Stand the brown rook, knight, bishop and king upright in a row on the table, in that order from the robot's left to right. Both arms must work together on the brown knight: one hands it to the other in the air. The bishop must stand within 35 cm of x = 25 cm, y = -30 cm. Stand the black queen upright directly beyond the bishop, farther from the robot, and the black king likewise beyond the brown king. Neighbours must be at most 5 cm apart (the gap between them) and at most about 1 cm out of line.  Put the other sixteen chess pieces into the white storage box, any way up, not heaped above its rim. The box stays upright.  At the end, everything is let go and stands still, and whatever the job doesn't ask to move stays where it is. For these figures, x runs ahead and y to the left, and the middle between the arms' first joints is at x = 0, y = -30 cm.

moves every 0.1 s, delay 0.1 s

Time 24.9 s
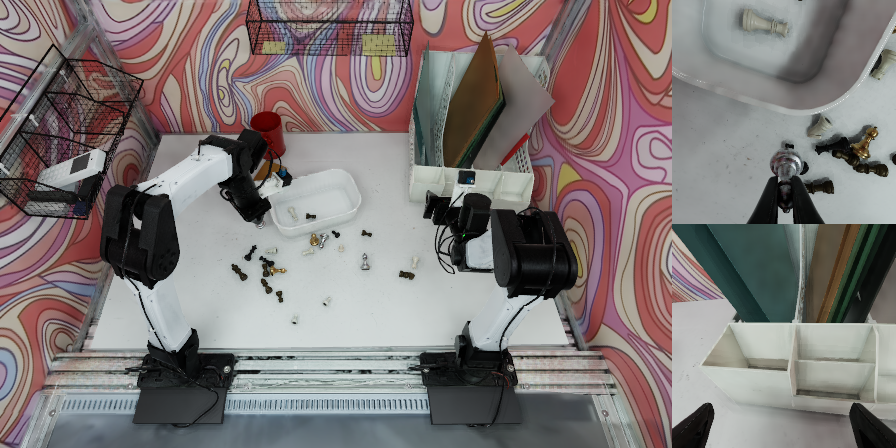C556 R567699406494532594599511502091 L449690389511599510563501422012

L564434555526501468490
L571468560527502466490
L573488566529503466490
L561522557524503471490
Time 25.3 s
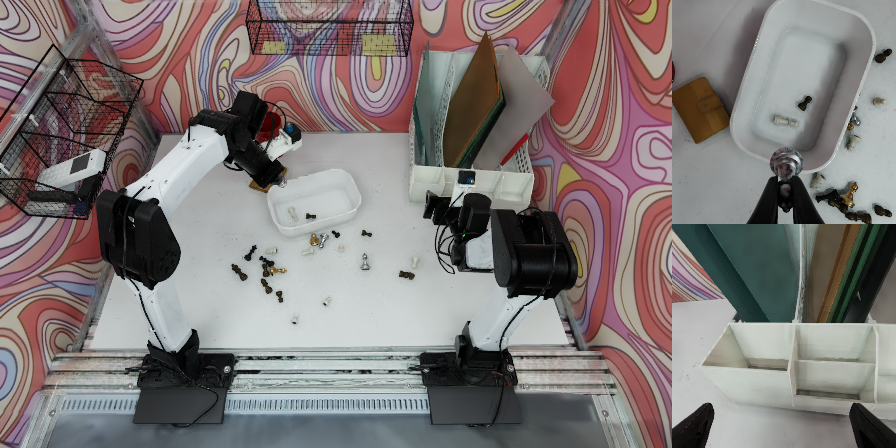C556 R567699406494532594599511502091 L466678404536587534564503423012

L549546546520502477490
L534562531514502484490
L525564523512502488490
L518547515509502491490
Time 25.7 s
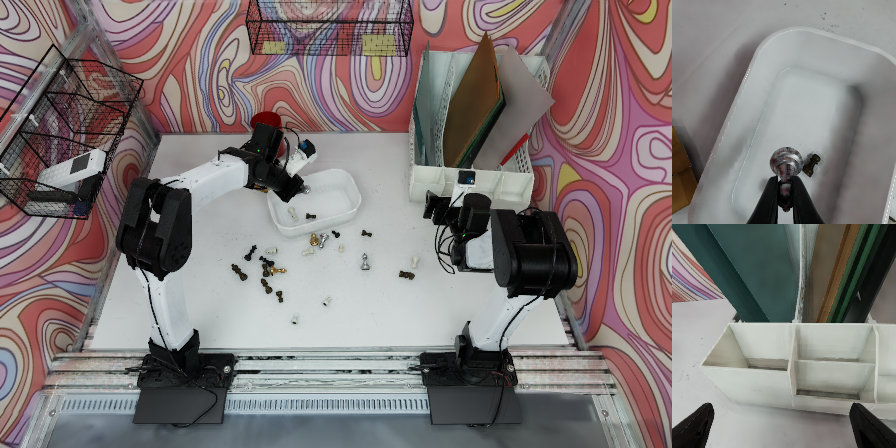C556 R567699406494532594599511502091 L474705410546581538564499423012

L514532510507502493490
L514507511508502493490
L514492511508502493490
L512491508506502494490
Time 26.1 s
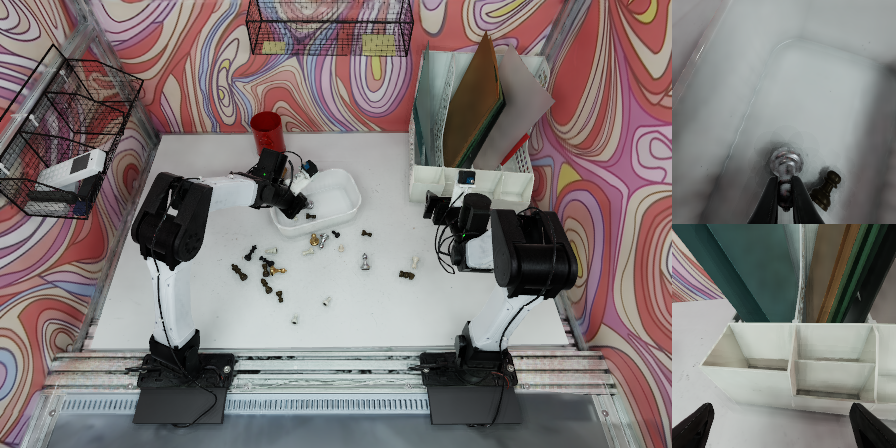C556 R567699406494532594599511502091 L475715411547578540564500423012

L511492505504503495490
L510493503503503496490
L509494502502503496490
L508495502502502497490
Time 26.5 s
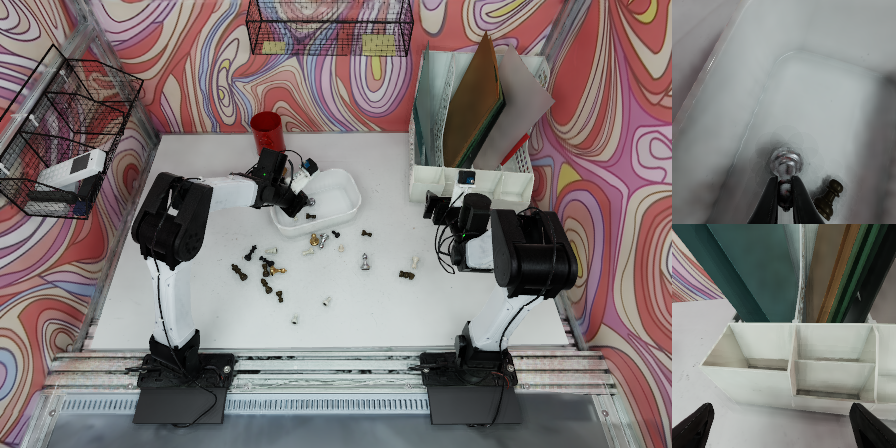C556 R567699406494532594599511502091 L476714412550577541564500423012

L506496502502501498490
L504497501
L501499501
hold
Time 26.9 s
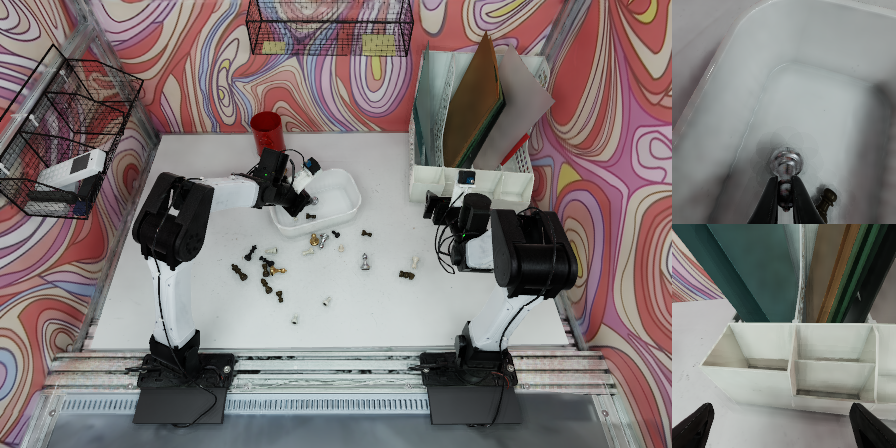C556 R567699406494532594599511502091 L478713412552575542562500422012

hold
hold
hold
L498502499499500500527
L498503497498500501527
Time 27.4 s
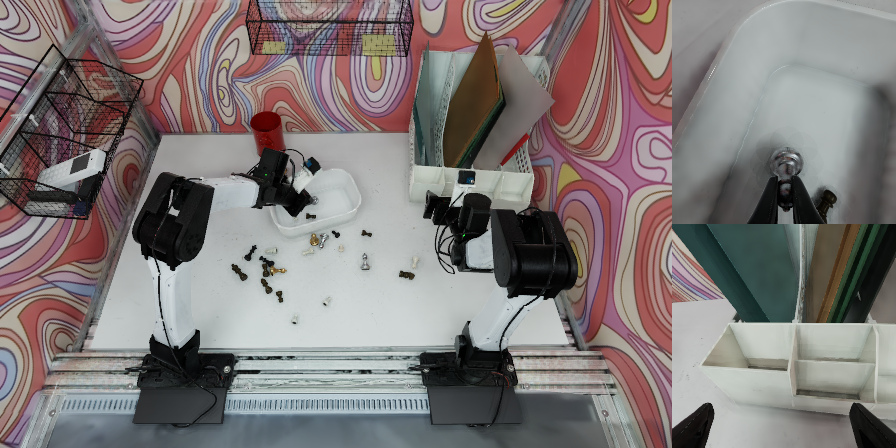C556 R567699406494532594599511502091 L478713412552575542563500422017

L496492495496499502521
L494482493495499503500
L500465481492497506500
L508446472492495509500
